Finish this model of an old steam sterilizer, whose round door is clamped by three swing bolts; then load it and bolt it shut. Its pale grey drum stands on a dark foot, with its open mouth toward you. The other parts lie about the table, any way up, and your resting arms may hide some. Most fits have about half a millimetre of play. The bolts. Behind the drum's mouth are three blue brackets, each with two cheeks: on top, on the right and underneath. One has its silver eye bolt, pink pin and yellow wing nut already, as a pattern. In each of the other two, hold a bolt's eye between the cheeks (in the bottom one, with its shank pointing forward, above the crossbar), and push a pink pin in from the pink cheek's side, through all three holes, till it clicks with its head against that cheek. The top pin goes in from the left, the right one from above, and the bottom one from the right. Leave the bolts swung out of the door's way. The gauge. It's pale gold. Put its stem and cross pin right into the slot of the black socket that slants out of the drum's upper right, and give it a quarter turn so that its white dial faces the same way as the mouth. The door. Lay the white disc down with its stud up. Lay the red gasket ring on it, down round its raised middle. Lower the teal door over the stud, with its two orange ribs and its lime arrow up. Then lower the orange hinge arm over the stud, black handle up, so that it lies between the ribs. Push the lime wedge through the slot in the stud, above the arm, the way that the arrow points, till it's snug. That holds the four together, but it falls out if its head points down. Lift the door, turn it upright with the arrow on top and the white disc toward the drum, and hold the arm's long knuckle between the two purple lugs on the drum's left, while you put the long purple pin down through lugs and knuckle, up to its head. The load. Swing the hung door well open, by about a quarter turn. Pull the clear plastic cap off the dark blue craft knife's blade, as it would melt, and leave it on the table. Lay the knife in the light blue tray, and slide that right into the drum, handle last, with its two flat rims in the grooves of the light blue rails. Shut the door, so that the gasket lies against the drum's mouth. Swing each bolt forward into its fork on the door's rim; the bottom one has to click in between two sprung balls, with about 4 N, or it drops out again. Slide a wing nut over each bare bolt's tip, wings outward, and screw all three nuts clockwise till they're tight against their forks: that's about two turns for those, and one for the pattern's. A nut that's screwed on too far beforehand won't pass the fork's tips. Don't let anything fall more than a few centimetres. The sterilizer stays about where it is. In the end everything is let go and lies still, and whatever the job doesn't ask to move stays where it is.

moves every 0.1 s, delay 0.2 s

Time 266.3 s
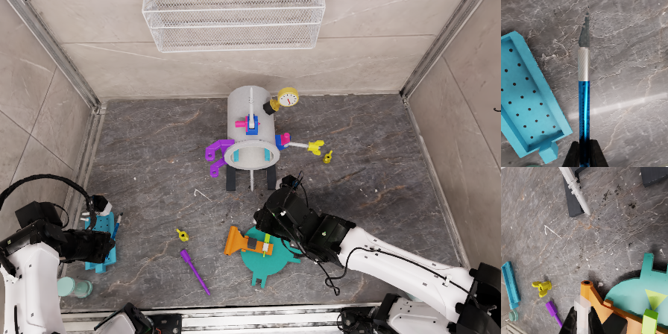C563 R503683307448576540578561486010 L406688290514596523598488487007

R544522502501489479491 L458504508503493510494
R545522500500488479491 L466506508503495509494
R544522498499488479491 L472506508503496508494
R546522495498487479491 L481509506502498506494
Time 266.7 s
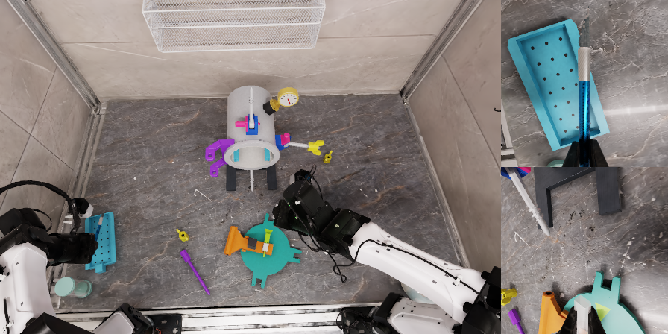C563 R516687312458581542588548495010 L394690289505597524600495496007

R546522493497486479491 L489514502500499504494
R544520491496487480491 L494517500499500502494
R545520488495486480491 L495514500
R546520485493485480491 L495511501499499502494
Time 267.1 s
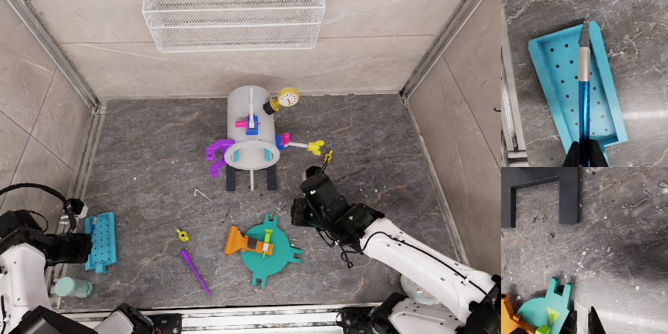C563 R530690314469586541595532504010 L390693290502597526600499498007

R544520484493485481491 L495508502
R544519481491484482491 L495506502
R544519478490483483491 L495504502
R541518477489484484491 L495503503
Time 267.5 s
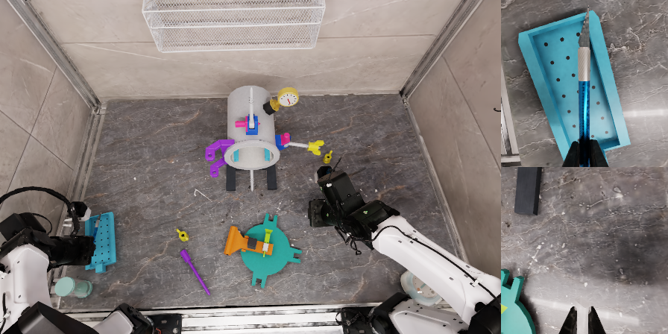C563 R544693314479590538598516514010 L391696289502597525600498498007

R541517475488483485491 L495503503
R541516474486482485491 L495503502
R534514476486484488491 L496502502
R531509487485483488491 L498501501
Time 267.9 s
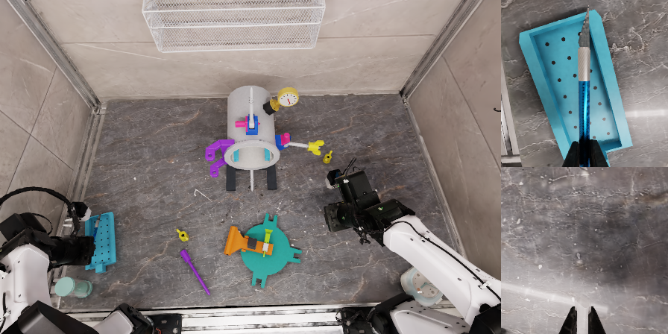C563 R557696312489594532597503526010 L390696289501597525600499498007

R530505499484481489491
R529501515483481491491
R527500524484482493491
R522501522485483495491
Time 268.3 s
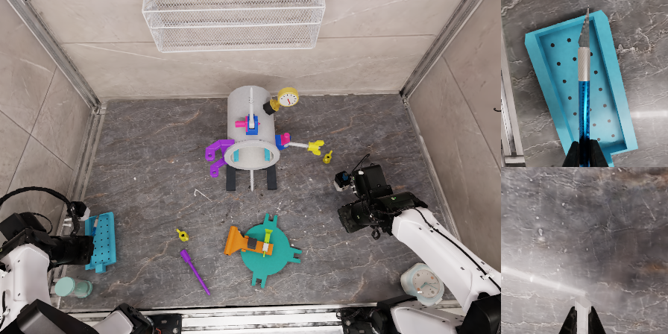C563 R568697313497597523592494538010 L389697290500597525600501499007

R521505518485483496491
R523508517484484497491
R525511517484485498491
R525513516485487500491
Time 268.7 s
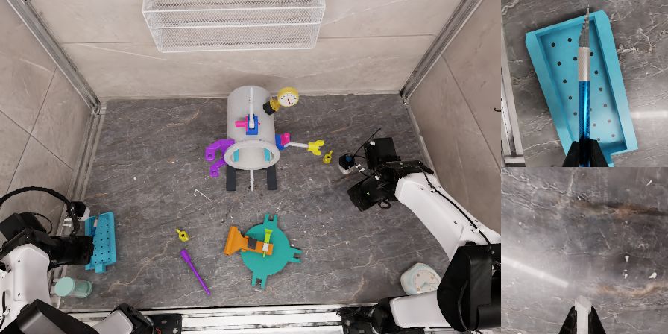C563 R577695325501599516586491551010 L389697290500597525600500499007

R522514510486488501491
R517514505487490501491
R511513502488492502491
R507513500488493502491
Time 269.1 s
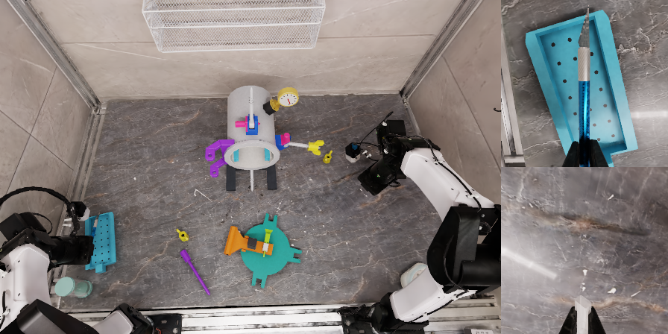C563 R587697335503599510580492559010 L389697290500597525600500499007

R504512497489495503491
R503512494490496503491
R502512493490497503491
R502513494491498503491
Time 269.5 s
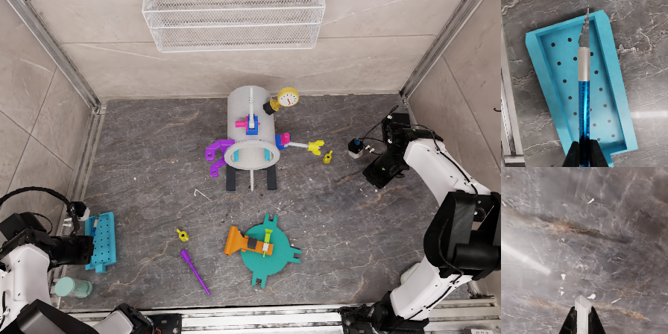C563 R590698339503600508576493564010 L389697290500597525600500499007

R502513495491498503491
R502514495491499503491
R502513496491499503491
R500512494491499503491
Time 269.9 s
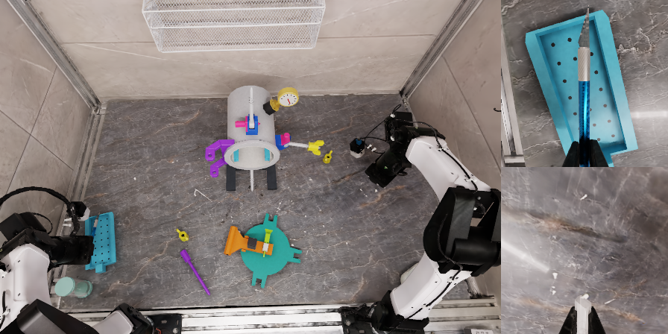C563 R593698340503600506575493566010 L389697290500597525600500499007

R497511492491499503491
R495511489491499503491
R495511489492500503491
R495511489492500504491
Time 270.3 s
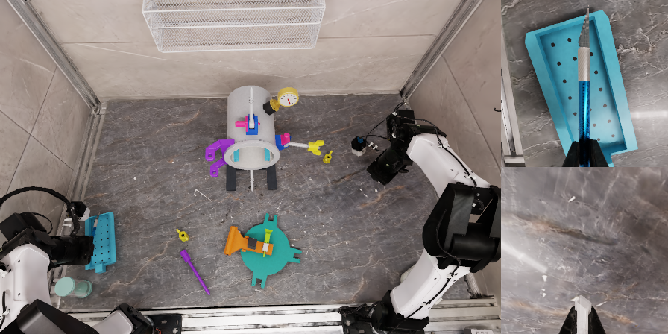C563 R594699342504600506574493566010 L389697290500597525600500499007

R495511489492500504491
R495510490492500503491
R496506493495500502491
R497501497498500502491
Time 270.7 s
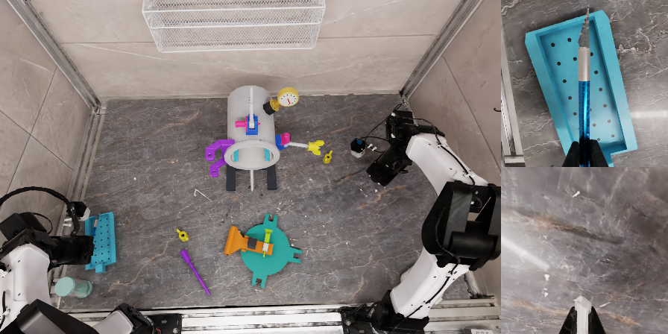C563 R594700341503600502574496567010 L389697290500597525600500499007

R497499499
R498499501
R498499501
hold
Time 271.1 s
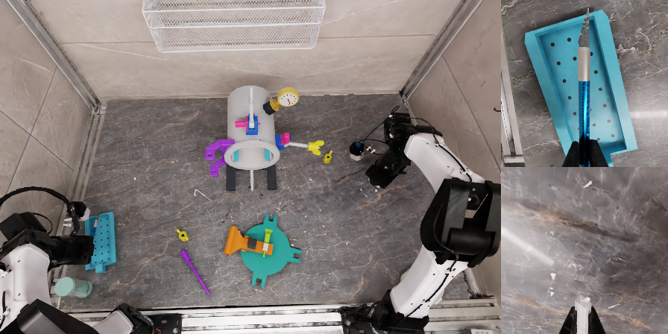C563 R594702339502600498574499567010 L389697290500597524600500499007

hold
hold
hold
R501505504 L497502503501500501494
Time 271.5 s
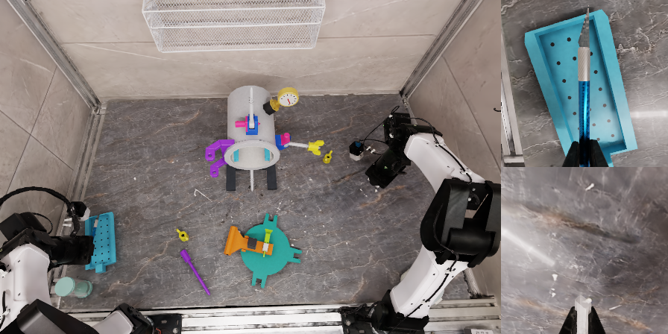C563 R593702339501600499574500567010 L389697290500597524600500499007

R501512507503500499491 L494504506503500502494
R501518505502500500491 L494512506503501502494
R501524501 L495517507502501502494
R500523496 L495513506
R500520494497500500491 L495511506502500502494
R500515496 L495508506503500502494
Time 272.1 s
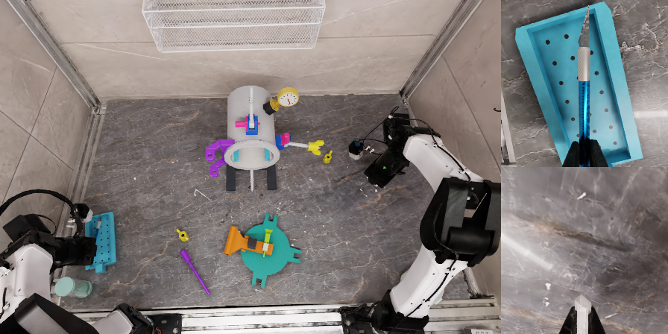C563 R593704341501600501574498567010 L390701289501597524600500499007

R500513496 L496510504
R500513495 L497508504
R500512494497500500491 L497507503502500501494
R500512494497500500491 L496506503
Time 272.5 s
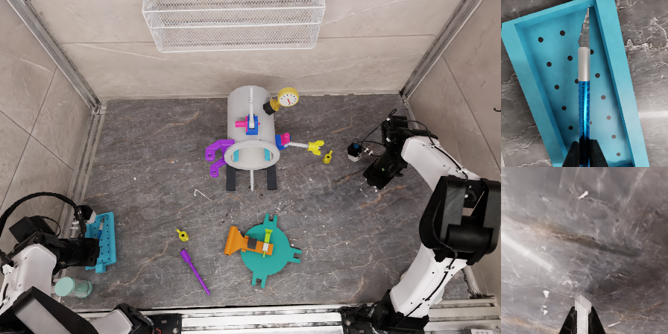C563 R593706341501600501574498567010 L390705289501597524600499499007

R500511494497500500491 L497507503501500501494
R500510494 L498505503
R500509495 L497504503
R500506496 L497503502501500501494
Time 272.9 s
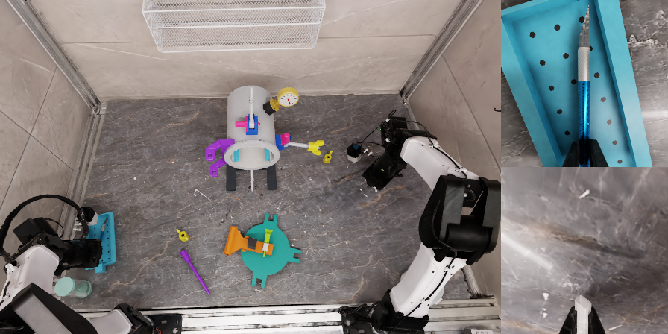C563 R593707340501600500574499567010 L390707289501597523600499499007

R500502499 L497502502
L497501503
L497500503
L497500503
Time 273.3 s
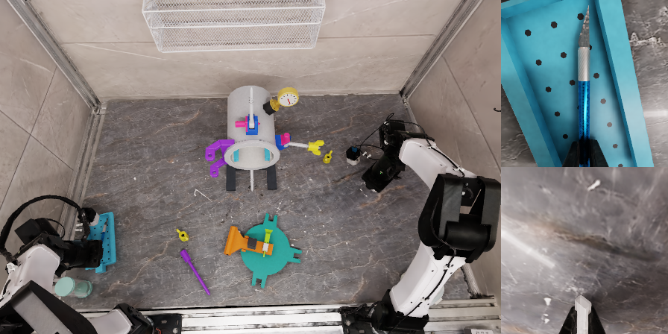C563 R593709339501600498574500567010 L390708289502597523600499499007

L497500502
L498500502
hold
hold
